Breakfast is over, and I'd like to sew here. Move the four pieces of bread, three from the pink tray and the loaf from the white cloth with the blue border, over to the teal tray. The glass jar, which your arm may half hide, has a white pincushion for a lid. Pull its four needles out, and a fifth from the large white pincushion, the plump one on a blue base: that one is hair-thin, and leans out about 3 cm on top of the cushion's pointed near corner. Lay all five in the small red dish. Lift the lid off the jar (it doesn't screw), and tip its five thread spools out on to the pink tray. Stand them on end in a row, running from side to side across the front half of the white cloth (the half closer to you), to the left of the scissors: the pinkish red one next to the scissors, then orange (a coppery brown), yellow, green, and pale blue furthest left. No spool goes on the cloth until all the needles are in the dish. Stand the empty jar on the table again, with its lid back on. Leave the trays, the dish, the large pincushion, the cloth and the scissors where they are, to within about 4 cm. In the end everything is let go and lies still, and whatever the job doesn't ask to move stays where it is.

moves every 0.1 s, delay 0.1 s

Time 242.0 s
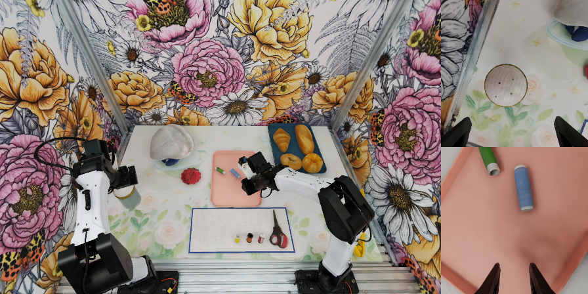C550 R523709374467588535583509555033 L407673356486592537595501531092

R490477529521492509500
R491476527520493509500
R491476524517494508500
R491478522516494508500
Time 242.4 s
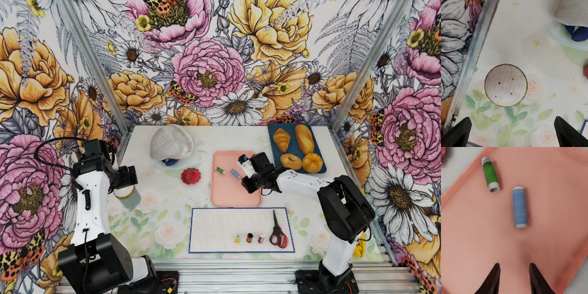C550 R522709379462583542579505561033 L407673356486592537595501531092

R491479522516494508500
R493482521515495508500
R494484517513496507500
R493484515510497506500
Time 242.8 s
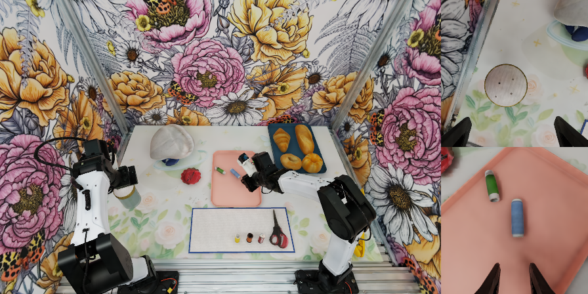C550 R522708382458578546576502565033 L407673356486592537595501531092

R493485513509498505500
R494485512508499505500
R494486511507500505500
R495486511507500505500
